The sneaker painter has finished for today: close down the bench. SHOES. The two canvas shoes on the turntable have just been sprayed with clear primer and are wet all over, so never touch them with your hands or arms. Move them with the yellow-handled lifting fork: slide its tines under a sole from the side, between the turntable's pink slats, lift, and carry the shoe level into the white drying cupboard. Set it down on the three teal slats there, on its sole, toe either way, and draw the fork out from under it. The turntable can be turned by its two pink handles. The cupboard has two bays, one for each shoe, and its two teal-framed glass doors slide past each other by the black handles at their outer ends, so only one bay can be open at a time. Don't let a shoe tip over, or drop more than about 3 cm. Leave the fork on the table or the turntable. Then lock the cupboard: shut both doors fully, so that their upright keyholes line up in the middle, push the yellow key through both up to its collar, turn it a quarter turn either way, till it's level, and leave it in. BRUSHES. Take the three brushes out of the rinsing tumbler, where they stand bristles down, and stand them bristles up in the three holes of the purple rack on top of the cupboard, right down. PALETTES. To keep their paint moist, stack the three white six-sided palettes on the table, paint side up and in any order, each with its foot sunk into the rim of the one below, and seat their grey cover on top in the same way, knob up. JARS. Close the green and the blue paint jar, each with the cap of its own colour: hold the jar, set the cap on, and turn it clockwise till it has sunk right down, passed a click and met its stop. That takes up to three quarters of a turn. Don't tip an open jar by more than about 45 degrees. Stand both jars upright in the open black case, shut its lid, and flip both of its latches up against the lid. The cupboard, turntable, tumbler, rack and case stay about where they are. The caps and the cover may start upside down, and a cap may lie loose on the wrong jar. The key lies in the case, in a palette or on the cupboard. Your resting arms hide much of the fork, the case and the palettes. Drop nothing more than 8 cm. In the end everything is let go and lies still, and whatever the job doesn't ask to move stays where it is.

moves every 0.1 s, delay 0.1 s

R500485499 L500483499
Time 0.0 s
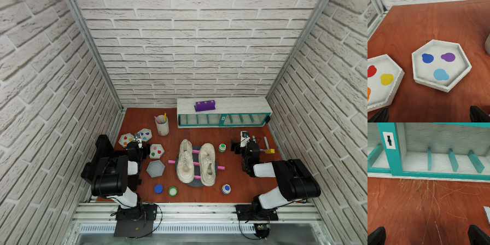C551 R591703375500532595600495501088 L430712376483546587598513512088

R500469498 L500466497
R501451497499500500460 L501445496498500499460
R501443497497500500460 L502434497496500499460
R503454492488501501470 L505442491485501497470
R505472486478501501490 L508458482474502495489
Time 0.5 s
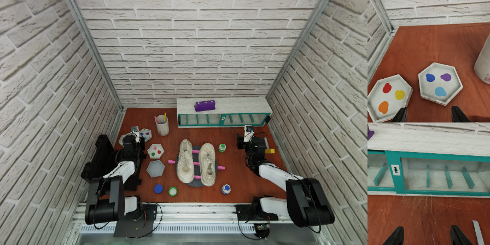C551 R590684375500527596600495501047 L430691378483542589598513513046

R507486481470501501494 L511472475466502494494
R509493477466501502500 L513478469463503493500
R508495474465501503500 L515480465462503492500
R507494472466501503500 L516480464461503492500
R506495472465501504500 L516481464462503492500
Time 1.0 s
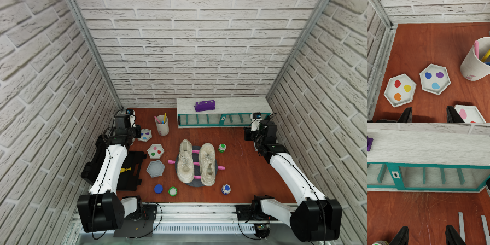C551 R594667372502550587600496500039 L433667375487565575599511508038

R506495470465501504500 L516478462463503492500
R507492469466502504500 L514483463467503493500
R506489467466502504500 L513487464471502494500
R504494469471501503500 L510499468477502495500
R502500472476501503500 L508506473483501496500
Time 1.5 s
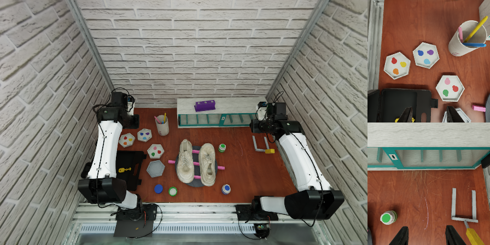C551 R597656367501575566600500499039 L437654369494585552600505502038

R501506473480500502500 L505508479489501497500
R501503479484500502500 L504505487493500498500
R502499484487500502500 L503502493496500499500
R502496487489500502500 L503501495497500499500
R501496488490500501500 L503500497
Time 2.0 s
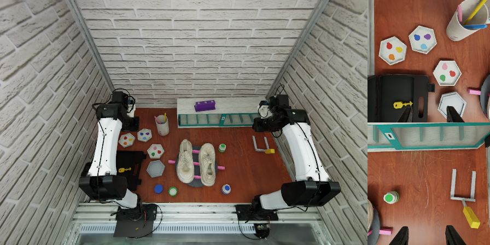C551 R598654362500586551600501497039 L438656363496591542600504501038

R500499490492500501500 L502499499
R500501491494499501500
R500502492495499500500
R500501495497499500500
R500501497
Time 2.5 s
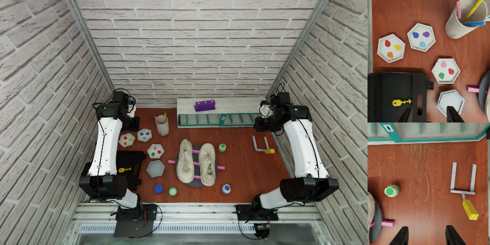C551 R598653360500589546600502497039 L438656362497591541600503501038

R500501497
hold
hold
hold
hold
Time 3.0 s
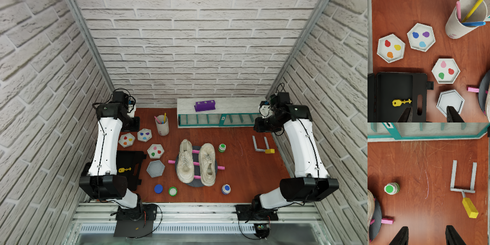C551 R598653359499590544600502498039 L438656362497591541600503501038

hold
R510507509503500500500
R520514518506500500500
R520516519506500500500
R520517524508499500500
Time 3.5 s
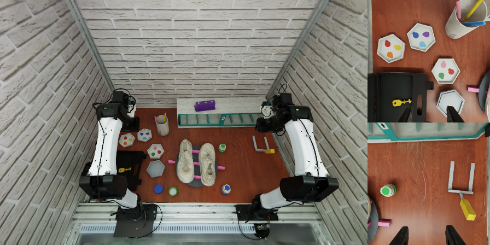C551 R602656360500589545600502496039 L439656362497591541600503501038

R520515530512497500500
R525520534513497500500
R529521535514498499500
R528519538514497499500
R527519539515496499500
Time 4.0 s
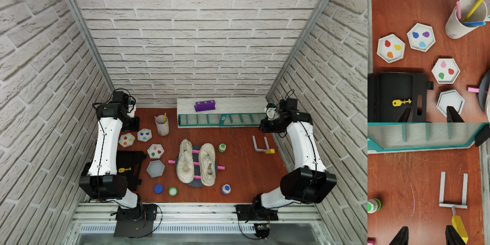C551 R612665368500585552600503495039 L439656362497591541600503501038

R527519539515496499500
R527519538515496499500
R527518538516496499500
R527517538516497499500
R528518537516497498500
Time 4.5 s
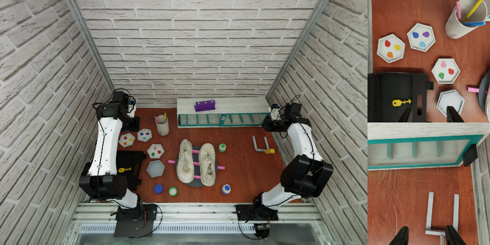C551 R624675379499578563600504497039 L439656362497591541600503501038

R528517537515497498500
R528517536515497498500
R528517535515497498500
R527517533515497499500
R527517533515497499500
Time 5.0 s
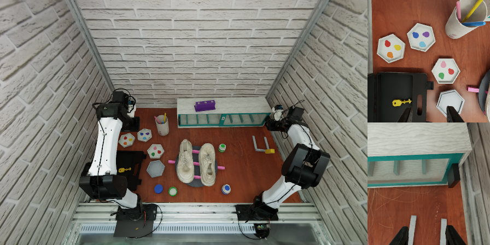C551 R636684391498569572600504498039 L439656362497591541600503501038

R526517533515497499500
R518510526513497498500
R514503523512497498500
R512497521512497497500
R509495517510498498500
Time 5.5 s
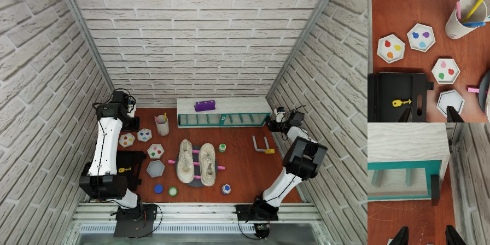C551 R645693399497562579600505500039 L438656362497591541600503501038

R506495513507498498500
R502497516506499498500
R501498520506499498500
R500503522505499498500
R500505520504499499500
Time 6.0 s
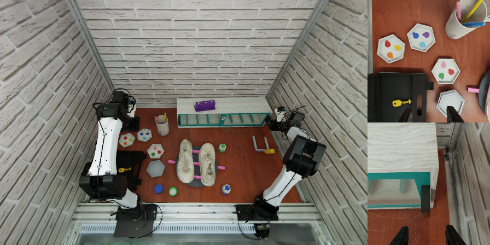C551 R648695403497558581600504501039 L438656362497591541600503501038

R498503518503499499500
R497499517504500499500
R498498516504500499500
R498500516504500499500
R498501516503501499500
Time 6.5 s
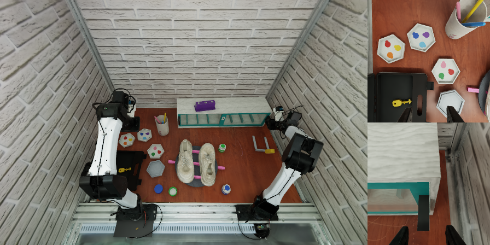C551 R648697407496558582600504502039 L438656362497591541600503501038

R498501514503501499500
R498499511503501499500
R499497509503501499500
R500496508503501499500
R500496508503501499500
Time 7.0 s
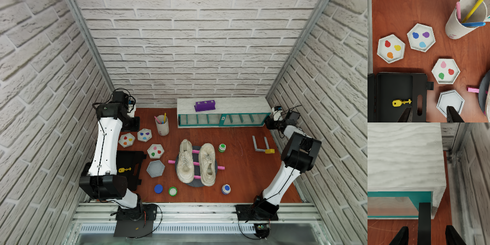C551 R648699409496558581600504502039 L438656362497591541600503501038

R500497508503501499500
R499498506
R499498504
R500498502
hold
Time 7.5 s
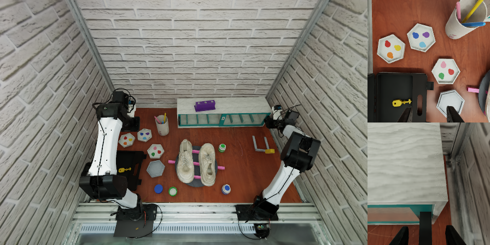C551 R647698411497556583600503501039 L438656362497591541600503501038

hold
hold
hold
R488501499500500500482
R477501499500500500482
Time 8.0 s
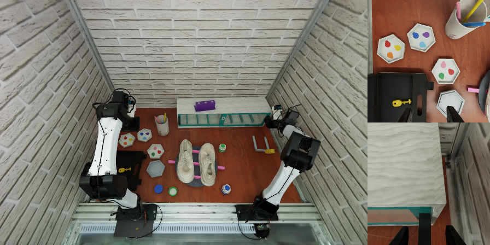C551 R648698411497555583600503501035 L439656362497591541600503501038

R463502498499500501490
R455498496
R457491495
R455489495
R456489496
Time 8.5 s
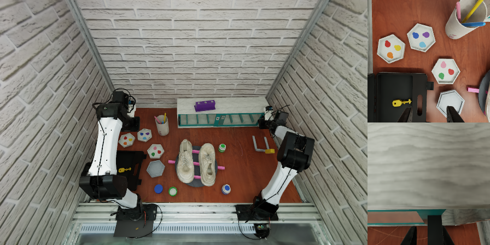C551 R635701412497557582600503501021 L439656362497591541600503501038

R460489496
R458488496
R456489495
R459488495
R457488495
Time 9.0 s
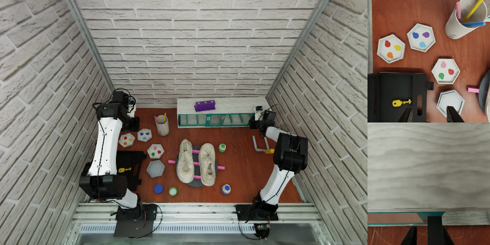C551 R618701411497558582600503501021 L439656362497591541600503501038

R457488495
R462488495
R459488495
R458488495503501501500
R462488495503501501500
